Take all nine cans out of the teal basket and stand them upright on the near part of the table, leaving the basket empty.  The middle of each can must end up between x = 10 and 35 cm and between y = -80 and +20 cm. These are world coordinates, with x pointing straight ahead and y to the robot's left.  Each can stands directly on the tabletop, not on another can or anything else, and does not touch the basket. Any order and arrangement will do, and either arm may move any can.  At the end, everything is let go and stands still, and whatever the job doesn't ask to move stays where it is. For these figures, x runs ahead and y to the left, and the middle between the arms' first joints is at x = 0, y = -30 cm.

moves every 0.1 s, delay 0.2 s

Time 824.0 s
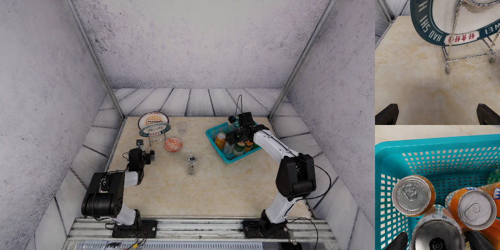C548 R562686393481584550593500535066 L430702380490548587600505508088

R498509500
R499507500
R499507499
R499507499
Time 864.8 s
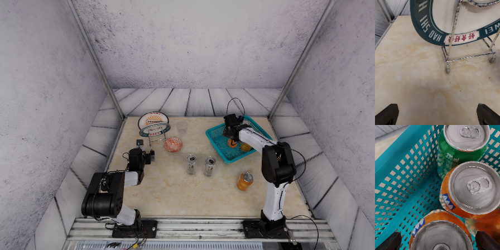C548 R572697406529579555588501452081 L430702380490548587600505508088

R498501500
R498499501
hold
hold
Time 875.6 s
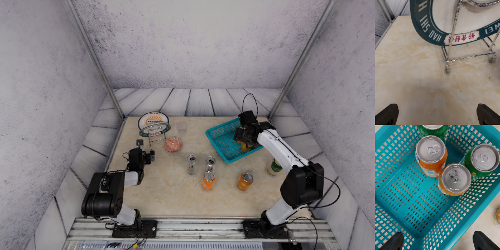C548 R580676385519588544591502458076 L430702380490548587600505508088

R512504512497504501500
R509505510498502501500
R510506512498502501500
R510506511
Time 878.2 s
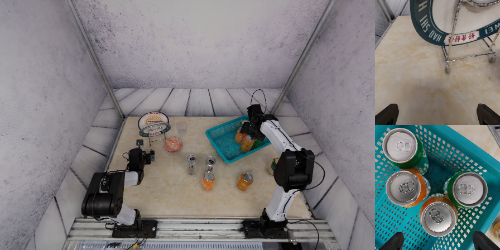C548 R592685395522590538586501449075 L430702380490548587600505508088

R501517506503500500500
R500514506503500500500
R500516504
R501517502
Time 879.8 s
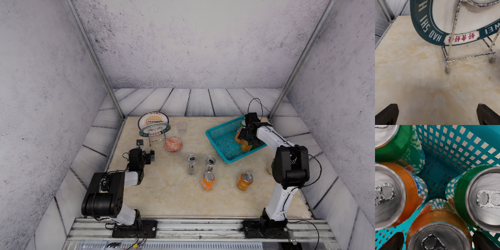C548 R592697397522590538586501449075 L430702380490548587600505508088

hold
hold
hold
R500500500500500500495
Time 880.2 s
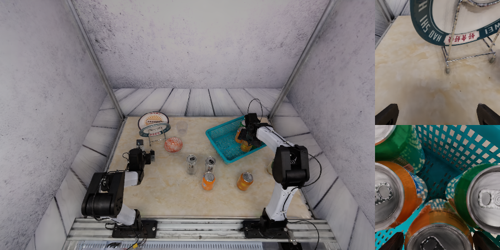C548 R592698397522590539586501449075 L430702380490548587600505508088

R500500500500500500495
R500499500500500500490
R500500500500500500490
R500499500500500500490
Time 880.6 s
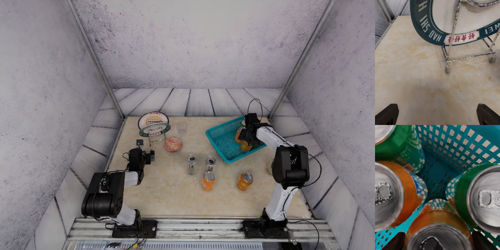C548 R592698397522590539586501449067 L430702380490548587600505508088

R500499500500500500490
R500500500500500500495
R500499500500500500495
R496481499501499500495
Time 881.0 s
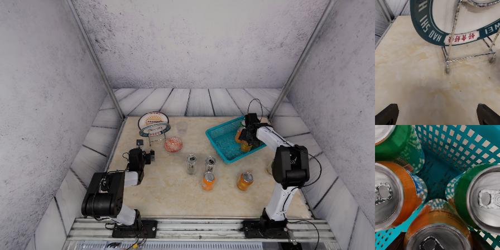C548 R592698397522590539586501449065 L430702380490548587600505508088

R492463498501499500505
R493442497501498500500
R498422500503498500500
R495411500506495500500
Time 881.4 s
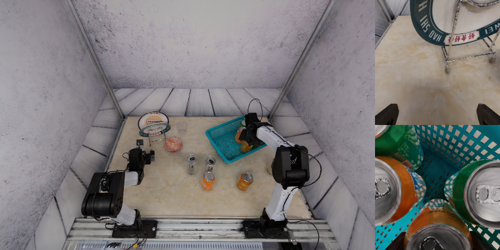C548 R592695395521592534586499449065 L430702380490548587600505508088

R491410492506493499500
R484420474504491499500
R477426460502490499500
R481442465503492499500
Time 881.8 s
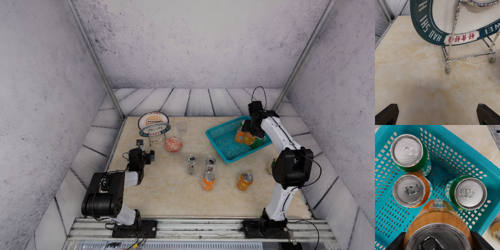C548 R590675396519591538588501453065 L430702380490548587600505508088

R482451466505493500500
R483461466506494500500
R480465464506493500500
R477471460506493500500
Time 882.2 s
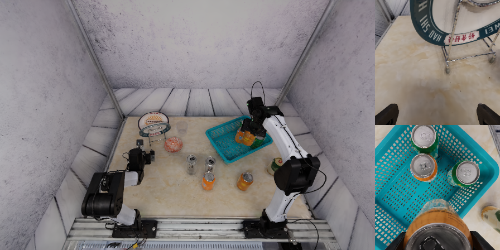C548 R583665386516592537592500461065 L430702380490548587600505508088

R476474460507493500500
R478478461507494500500
R479479462507495500500
R480480464507495501500
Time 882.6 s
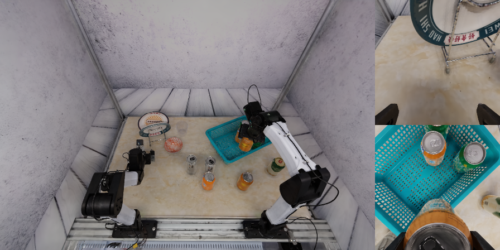C548 R574662372512592537596500471065 L430702380490548587600505508088

R481482465507496500500
R482483464507496500500
R482483464507497500500
R484484464507497501500
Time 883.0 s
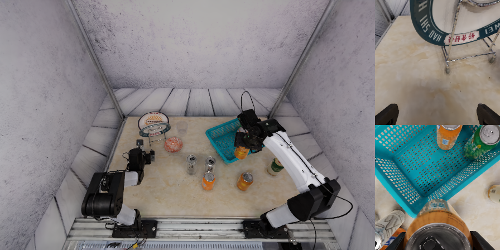C548 R566661360507592538598500480065 L430702380490548587600505508088

R484485465507498501500
R485487464507498501500
R485489466507499500500
R489501472507499501500
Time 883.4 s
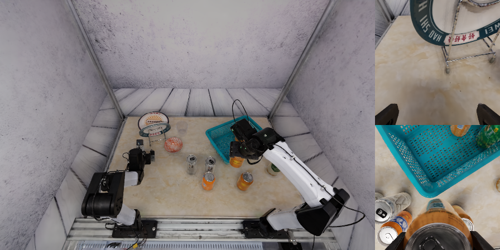C548 R557661348503592539599501489065 L430702380490548587600505508088

R492512478507500501500
R495518484507500501500
R494521493509500502500
R492522500510499504500
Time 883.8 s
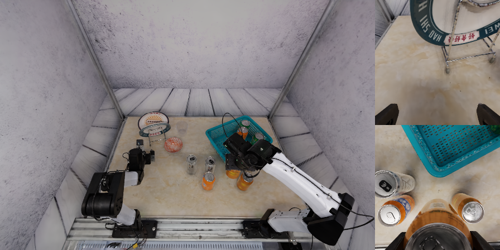C548 R553669336503593536600498496065 L430702380490548587600505508088

R492522505511500505500
R492522508511499505500
R490522510511499506500
R490521511511499506500
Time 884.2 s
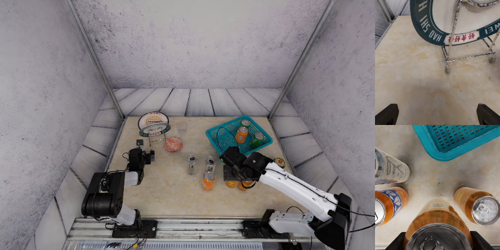C548 R552682332503593535600497499065 L430702380490548587600505508088

R490508512511499506500
R490503513511500506500
R490500514511500506500
R492503512510500505500
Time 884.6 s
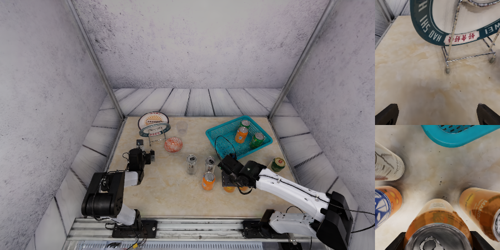C548 R552693332502593536600498500065 L430702380490548587600505508088

R494501511509500504500
R493498511509500504500
R493496511509500504500
R493496511508500503500
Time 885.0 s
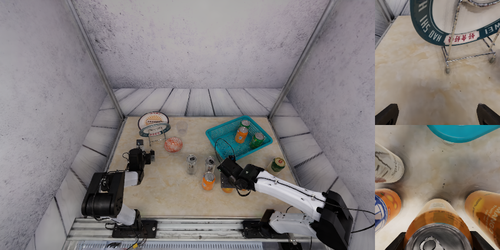C548 R551698332501593538600499500065 L430702380490548587600505508088

R494496510508500503500
R495498509507501502500
R496501508506501501500
R498501506505501501500
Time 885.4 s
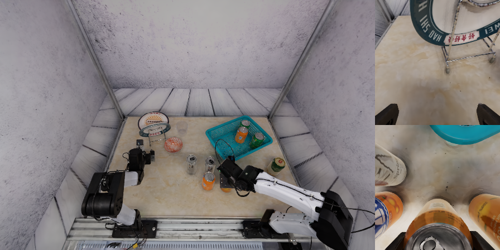C548 R550699334499591541600502500065 L430702380490548587600505508088

R498501505504500501500
R499501503503500500500
R500501502
hold
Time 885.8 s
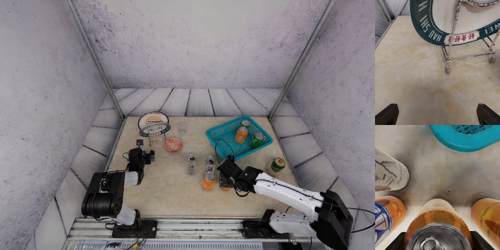C548 R550699335498590543600502500065 L430702380490548587600505508088

hold
hold
hold
hold
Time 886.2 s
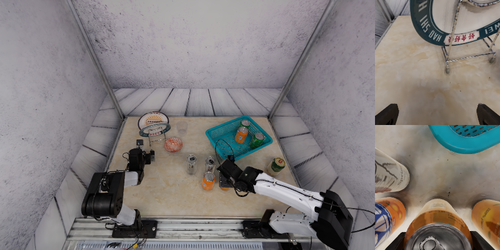C548 R549699335498590544600502500065 L430702380490548587600505508088

R501501500501500500517
R501501500500501500517
R505482505500501500511
R506461512
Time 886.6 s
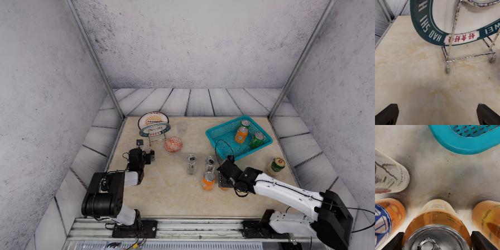C548 R550700335498590544600502500081 L430702380490548587600505508088

R511451527502502500500
R517449537503503500500
R522464537502503499500
R521478534500502497500
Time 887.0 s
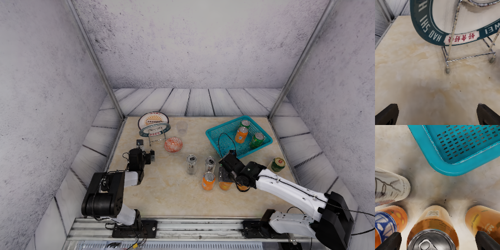C548 R553688343499587548600504495081 L430702380490548587600505508088

R516487530499500497500
R514488533500501499500
R514486537502502500500
R513485538504502501500
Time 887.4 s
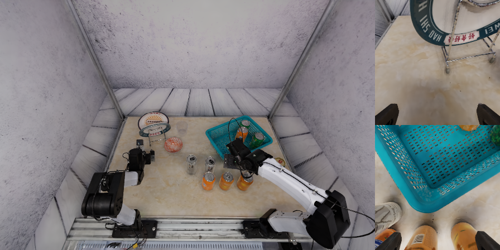C548 R560684354505587548599500489081 L430702380490548587600505508088

R511486541505502501500
R511486544506503502500
R511487544507504502500
R512487545507504502500
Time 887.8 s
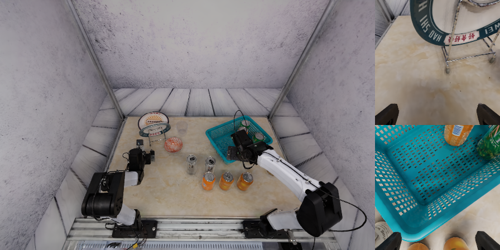C548 R567683365510587549598498483081 L430702380490548587600505508088

R512487546507504502500
R512487546507504501500
R513487546508504501500
R514488546508504501500
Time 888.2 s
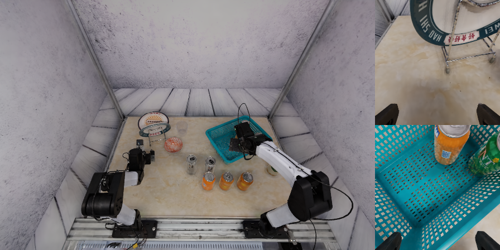C548 R572683378514585551597499476081 L430702380490548587600505508088

R515487545507505501500
R516487547507505500500
R515487547507504500500
R515488543506504500500
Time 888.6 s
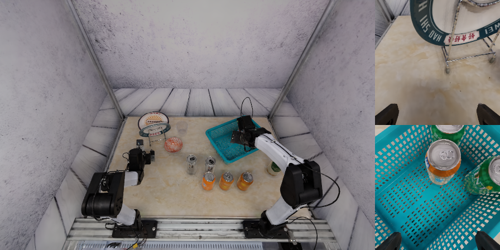C548 R577683390517583553595500470081 L430702380490548587600505508088

R512489532505502500500
R510489527505501500500
R509489524504501499500
R508489526504501500500
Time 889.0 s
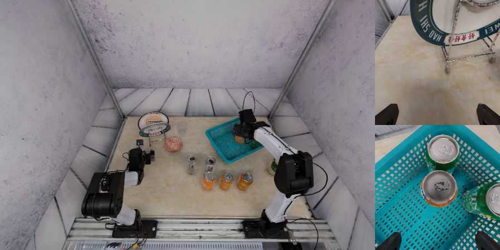C548 R581683400519581555594500466081 L430702380490548587600505508088

R508490524504501500500
R507492519
R507492516
R505491516
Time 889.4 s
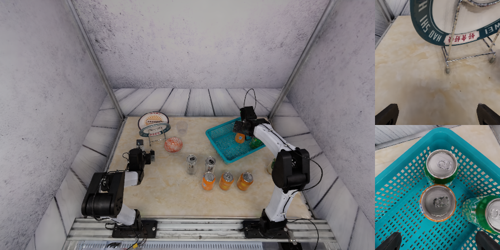C548 R583682405521580556594500465081 L430702380490548587600505508088

R505491516
R505492516
R504493513
R503494510
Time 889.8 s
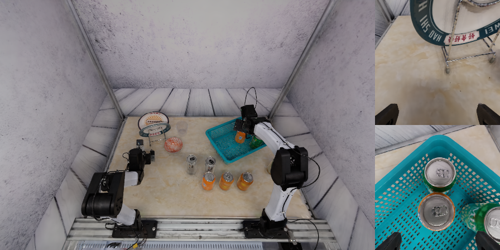C548 R585681408521579557593500464081 L430702380490548587600505508088

R501494507
R500494506
R500494506
R500494505
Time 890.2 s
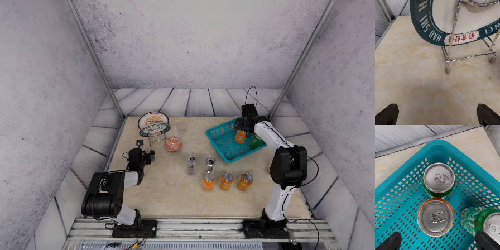C548 R586681409522579557593500464081 L430702380490548587600505508088

R500496504
hold
hold
hold
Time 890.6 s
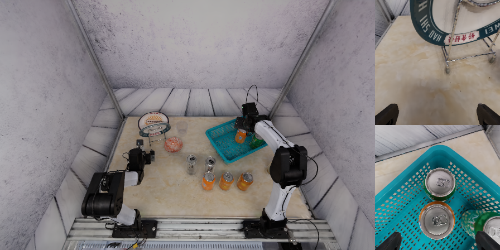C548 R586680411521579558594501465081 L430702380490548587600505508088

hold
hold
hold
hold
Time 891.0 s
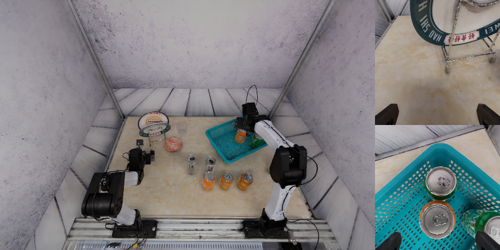C548 R586680411520579558594501465081 L430702380490548587600505508088

R502512506
R503524510
R503525510
R502528508
R500526505
R500524505
R500522504
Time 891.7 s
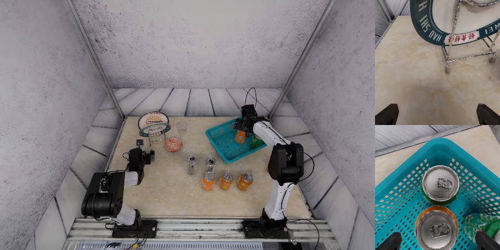C548 R587688413520580557594501465081 L430702380490548587600505508088

R500517503
R500514503
R500513502
R501515501
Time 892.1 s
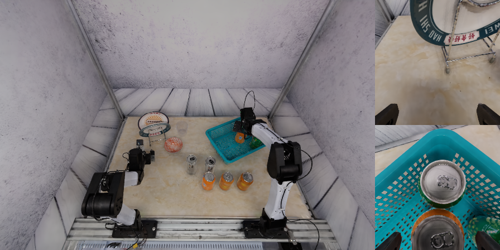C548 R586692414520579557594501465081 L430702380490548587600505508088

R501517500
R501518500
R500516500
R500512499
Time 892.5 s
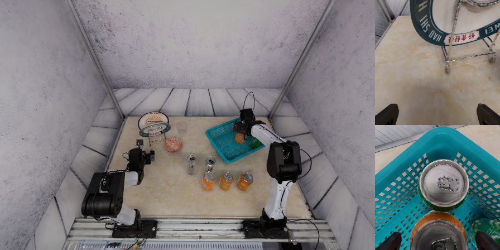C548 R587695415520579558594501465081 L430702380490548587600505508088

R500509499
R500507499
R500508498
R500508498
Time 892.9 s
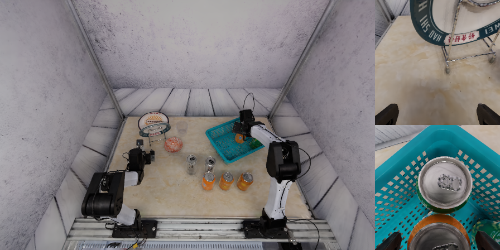C548 R587696415520579558594502465081 L430702380490548587600505508088

R500507498
R500503499
hold
hold
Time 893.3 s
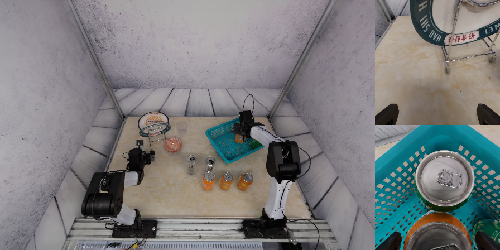C548 R587698415520579558594501465081 L430702380490548587600505508088

hold
hold
R500500499500501500495
R500500500500501500495
R500500500500501500490
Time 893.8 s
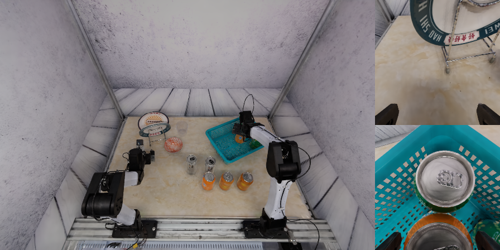C548 R587698415520579558594502465080 L430702380490548587600505508088

R500500500500501500490
R500499500500501500490
R500500500500501499490
R500500500500500499490
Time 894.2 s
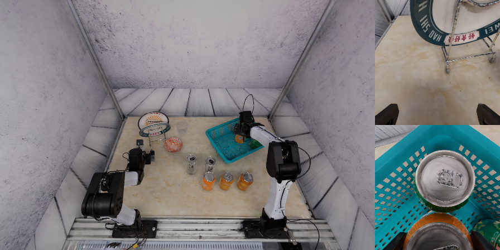C548 R587698415520579558594501465066 L430702380490548587600505508088

R500500500500500499495
R501499500500501499495
R499480498500500499495
R497461497501500500505
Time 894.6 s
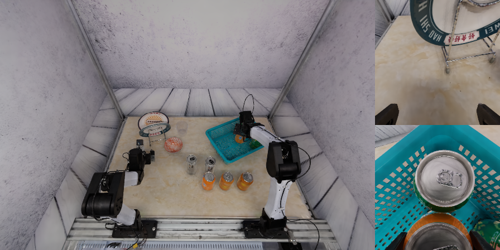C548 R587698415520579558594501465065 L430702380490548587600505508088

R498440496
R499419500503501500500
R498424505507501500500
R501418502509501500500
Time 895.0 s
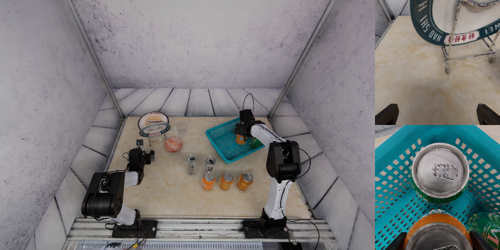C548 R587693412521583551594498465065 L430702380490548587600505508088

R504420493507502500500
R510414479505502500500
R509424484508502500500
R512425475508502500500
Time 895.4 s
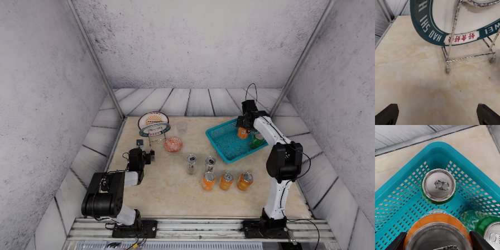C548 R587677413521583552593499464065 L430702380490548587600505508088

R516435466507502500500
R521438461508502500500
R522439458510502500500
R522449456510501500500
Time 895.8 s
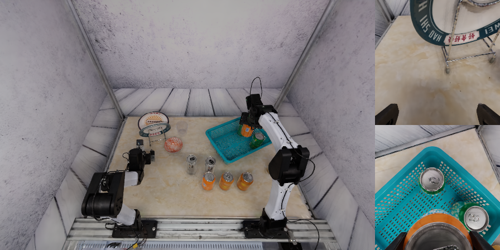C548 R590667405522583551593498463065 L430702380490548587600505508088

R519461456509500499500
R518470459508499500500
R517473461508499500500
R517471464510498500500
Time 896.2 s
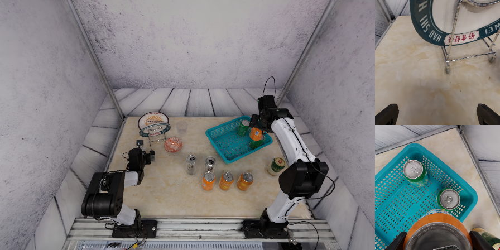C548 R597661390524583550591498460065 L430702380490548587600505508088

R517471464511498500500
R517470464511498499500
R517471466512498499500
R516472467511498499500
